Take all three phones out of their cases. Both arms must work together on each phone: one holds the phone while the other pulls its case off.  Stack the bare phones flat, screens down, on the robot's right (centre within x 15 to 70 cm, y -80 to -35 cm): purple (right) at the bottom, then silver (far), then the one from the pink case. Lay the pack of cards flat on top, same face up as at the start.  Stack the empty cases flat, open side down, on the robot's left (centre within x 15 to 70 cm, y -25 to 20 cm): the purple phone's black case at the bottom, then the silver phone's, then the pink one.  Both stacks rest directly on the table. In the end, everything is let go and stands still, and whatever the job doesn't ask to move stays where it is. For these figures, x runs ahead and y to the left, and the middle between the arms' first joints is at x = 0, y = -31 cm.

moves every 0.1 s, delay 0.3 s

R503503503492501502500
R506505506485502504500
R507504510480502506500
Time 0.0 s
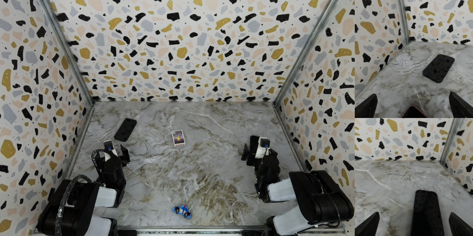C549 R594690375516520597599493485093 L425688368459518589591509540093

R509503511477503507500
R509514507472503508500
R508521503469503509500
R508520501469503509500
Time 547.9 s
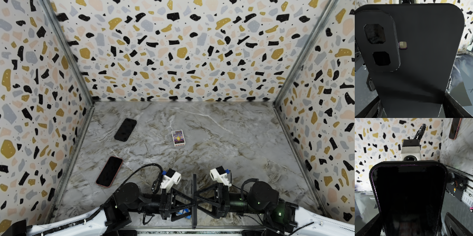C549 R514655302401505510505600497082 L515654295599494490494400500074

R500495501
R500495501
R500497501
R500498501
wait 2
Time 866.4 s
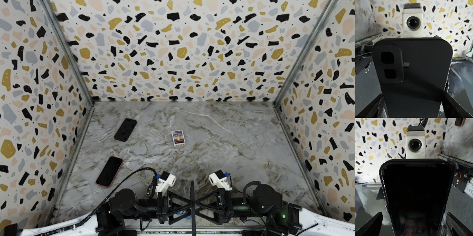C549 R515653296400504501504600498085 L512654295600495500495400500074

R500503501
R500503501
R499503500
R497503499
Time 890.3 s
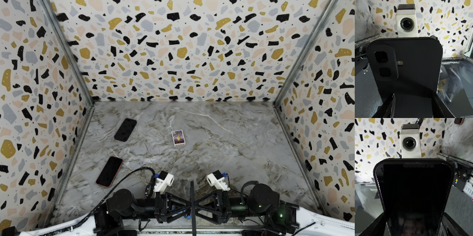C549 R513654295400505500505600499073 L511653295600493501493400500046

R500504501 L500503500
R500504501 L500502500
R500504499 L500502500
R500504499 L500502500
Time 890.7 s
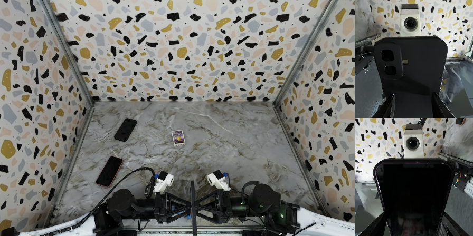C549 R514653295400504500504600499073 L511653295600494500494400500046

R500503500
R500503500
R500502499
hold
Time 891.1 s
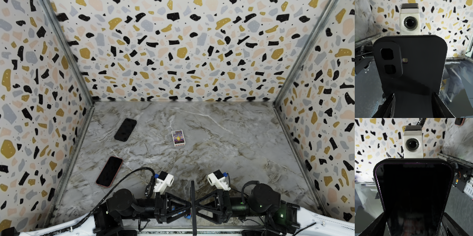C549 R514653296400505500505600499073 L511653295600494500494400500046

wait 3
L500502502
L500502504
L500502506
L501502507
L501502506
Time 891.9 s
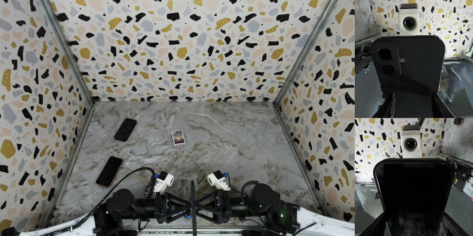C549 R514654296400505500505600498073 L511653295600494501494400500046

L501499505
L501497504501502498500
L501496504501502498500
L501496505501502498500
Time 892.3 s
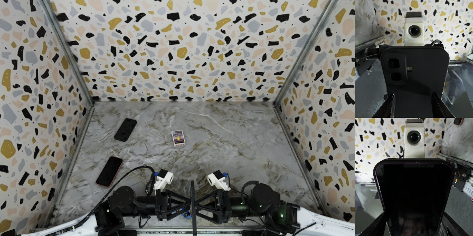C549 R514654296400505500505600498073 L511655298600496502496400501046

L501494505501502498500
L501493504502502497500
L501492504502502497500
L501491504502502497500
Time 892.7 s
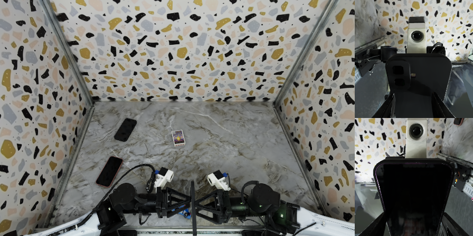C549 R514654296400505500505600498073 L511656300600497502497400501046

L500491505502502497500
L501490502502502497500
L501489500502502496500
L501488499502502496500
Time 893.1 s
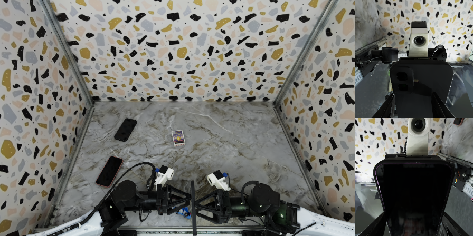C549 R514654296400505500505600498073 L511657302600498501498400502046

L501488499502501496500
L501490500502501497500
L501490500502500497500
L501491500501500497500
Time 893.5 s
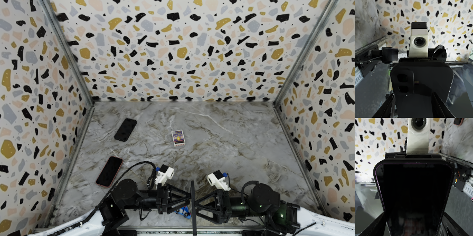C549 R514654296400505500505600498073 L511657302600498500498400501046

L500492500
L500493500
L500495500
L501496501
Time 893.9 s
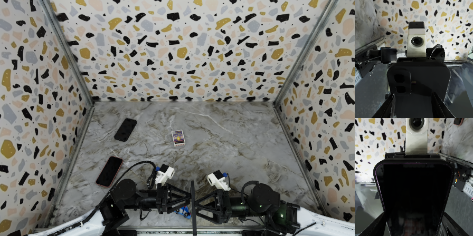C549 R514654296400505500505600498073 L511656302600496500496400501046

L500497501
hold
hold
hold
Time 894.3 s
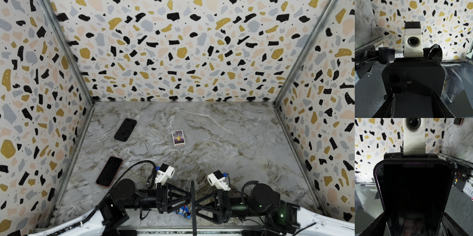C549 R514654296400505500505600498073 L511655302600495500495400500046

L502500500
L503500500
L505500499
L506500499
L506499499
L506498499
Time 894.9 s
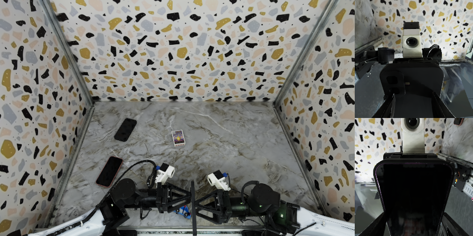C549 R514654296400505500505600498073 L512654302600495500495400500046

L505498499
L504497499
R498498500 L504497499
R498498500 L504497498
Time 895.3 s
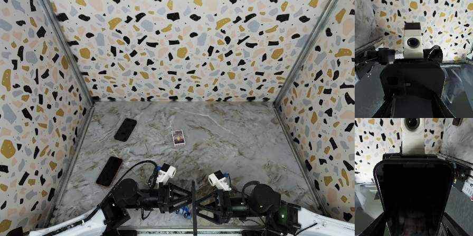C549 R514654296400506501506600498073 L512655303600496500496400501046

R498498499 L504496498
R498497498 L503496498
R498497499 L503496497
R498497499 L503496497
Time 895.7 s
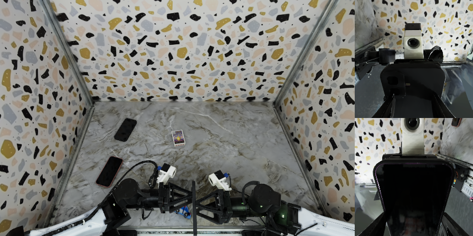C549 R514654296400506501506600498073 L513655303600496501496400501046

R498497499 L503496497
R498497499 L503496497
R498497499 L503496497
R498497499 L503496497
R498497499 L503496497
R498498499 L500496497
R498497498 L497497497
R498497498 L497497497
R498498498 L495499498
R497498499 L493500498
R498498499 L494501498
R499497499 L497506498
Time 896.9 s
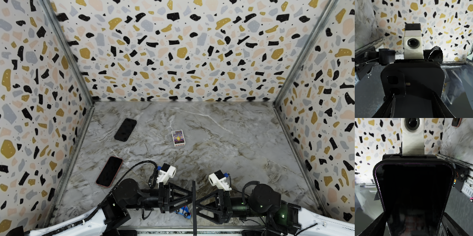C549 R514654296400506501506600498073 L513655303600496501496400501046

R500495499 L499510498498501504500
R501495499 L499510499498501504500
R501497500 L500510499498501504500
R501498500 L500508499499500503500
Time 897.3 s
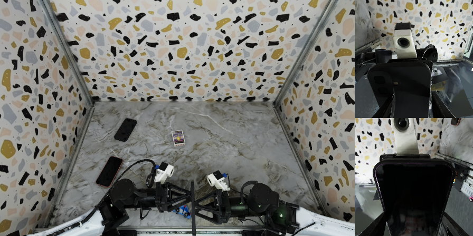C549 R514655296400507500507600498073 L511652303600493501493400499046

L500507499
L499505499
L500504500
L500503500
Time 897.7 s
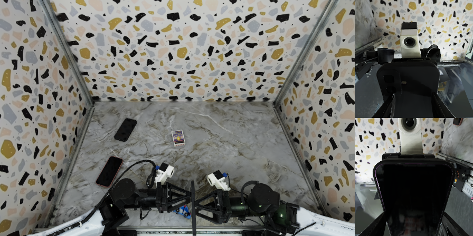C549 R514654296400506500506600498073 L511654303600495501495400500046

L500503500
L500503500
L500502500
L500502500
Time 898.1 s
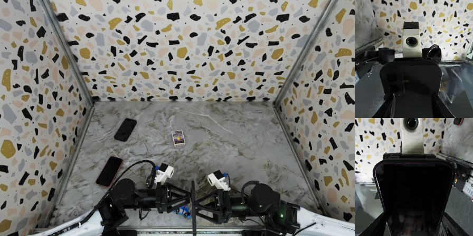C549 R514654296400505500505600498073 L511654302600496501496400500046

L500502500
L500502500
L500502500
L500502500
L500502500
L500502500
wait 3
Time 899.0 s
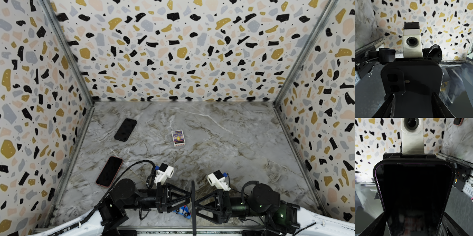C549 R514654296400505500505600498073 L511654302600496501496400500046

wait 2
L500500498
L500500496
L500500494
L500499494
L501501495
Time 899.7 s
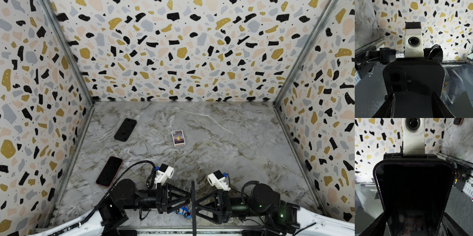C549 R514654296400505500505600498073 L511655302600496500496400500046

L501502496
L501503497
L500503497499499501500
L500503497
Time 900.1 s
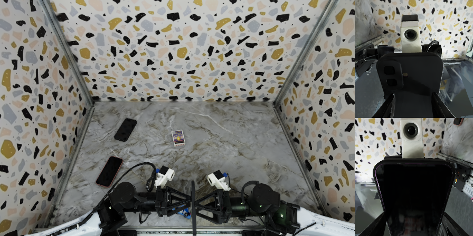C549 R514654296400505500505600498073 L511654299600495499495400500046

L500503496
L500503497
L500502500
L500503502
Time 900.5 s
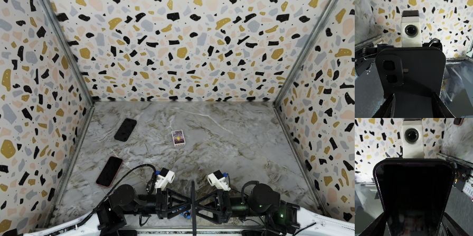C549 R514654296400505500505600498073 L511654298600495499495400500046

L500502502
L500502501
hold
hold
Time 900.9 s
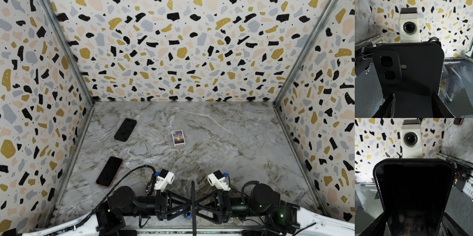C549 R514654296400505500505600498073 L511654297600494500494400499046

hold
hold
hold
hold
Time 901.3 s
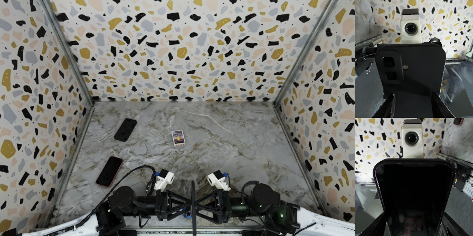C549 R514654296400505500505600498073 L511654297600495500495400500046

hold
R499500500 L501499500
R497500500 L502499500
R498500500 L502499500
R498500501 L502499500
R498499501 L502498501
R498499501 L501498501
R498499501 L501497501
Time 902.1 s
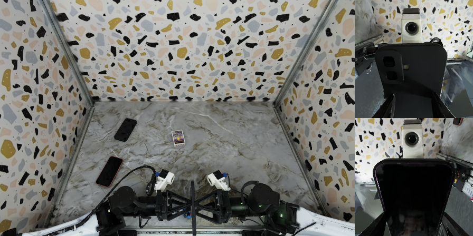C549 R514654296400506500506600498073 L511655297600495500495400500045

R499498500 L500496500
R499497500 L500495500
R499497500 L500496500
R499498500 L500496500
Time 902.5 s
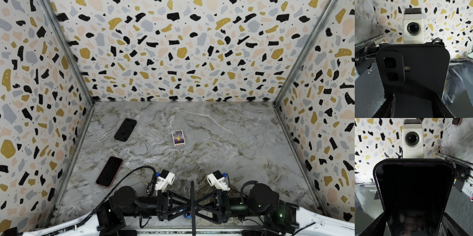C549 R513655296400506500506600498073 L512655297600496500496400500045

L500497500
L500497500
hold
hold
R499500500 L501499500
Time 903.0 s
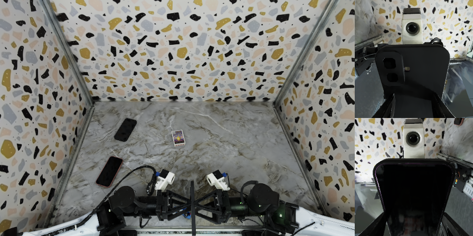C549 R513654296400505500505600498073 L512655297600495500495400500045

R498500500 L502498500
L502498500
R499498499 L502499500
R499498499 L502499500
L502499500
L502499500
L502499500
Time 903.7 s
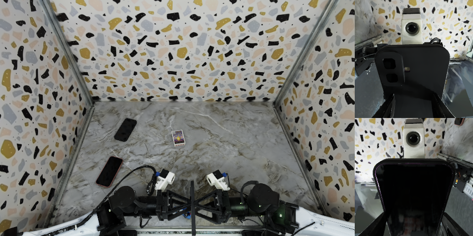C549 R513654296400505500505600499073 L512654297600495500495400500045

L502499500
L502499500
L502499500
L502499500
L502499500
L502499500
L502499500
R498498500 L503499500
R497498500 L504499500
R497499499 L504499500
R497498499 L504499500
R497499500 L504499500
R497499500 L504499500
R497499500 L504499501
R497499499 L504499500
R497499499 L504499500
R497499500 L504499500
R497499500 L504499500
R497499500 L504499500
R497499499 L504499500
R497499499 L504499500
R497499500 L504499500
R496499500 L505499500
R495499499 L506499500
R495499499 L506499500
R495499500 L506499500
R495499500 L506499501
R495499500 L506499500
R495499499 L505499500
R495499500 L505499500
R495499500 L505499500
R495499499 L505499500
R495499499 L505499500
R495499500 L505499500
R495499500 L505499500
R495499499 L505499500
R495499499 L505499500
R494499500 L507499500
R493499499 L508499500
R493499499 L508499500
R493499499 L507499500
R493499500 L507499500
R493499499 L507499500
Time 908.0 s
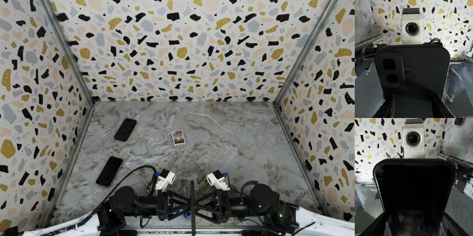C549 R513654296400505500505600499074 L512654297600494500494400500045

R493499499 L507499500
R493499499 L507499500
R493499499 L507499500
R493499499 L507499500
R493499499 L507499500
R493499499 L507499500
R493499499 L507499500
R493499499 L507499500
R493499499 L507499500
R492499499 L508499500
R491499499 L509499500
R491499499 L509499500
R491499499 L509499500
R491499499 L509499500
R491499499 L509499500
R491499499 L509499500
R491499499 L509499500
R491499499 L509499500
R491499499 L509499500
R491499499 L509499500
R491499499 L509499500
R491499499 L509499500
R491499499 L509499500
R491499499 L509499500
R493499499 L507499500
R496499499 L504499500
R498498499 L502499500
R500498499 L500499500
R502499499 L498500500
R504499499 L495500500
R504499500 L496500500
R503501501 L497501499
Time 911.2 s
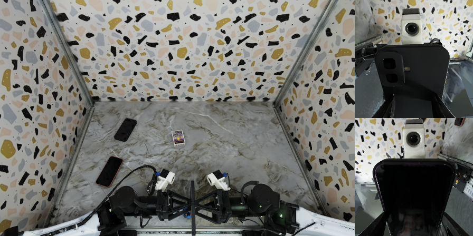C549 R513653296400505501505600499074 L512654297600494500494400499045

R503501499 L498504500
R503501499 L499504500
R503501500 L499504500
R503501500 L499504500
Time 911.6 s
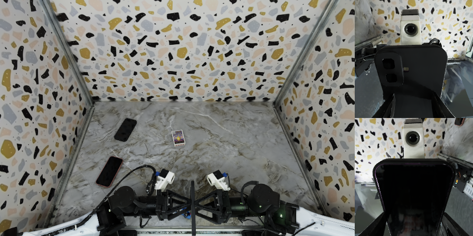C549 R513654296400505500505600499074 L512654297600494501494400499045

R502500500 L499503499
L499502499
L499502499
hold
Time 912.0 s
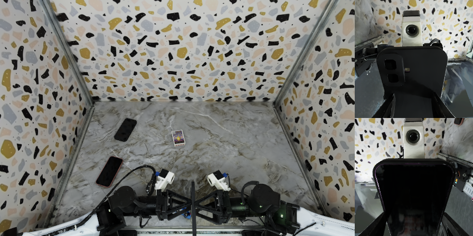C549 R514654295400505500505600499074 L511655297600495501495400500045

hold
hold
hold
L501500503
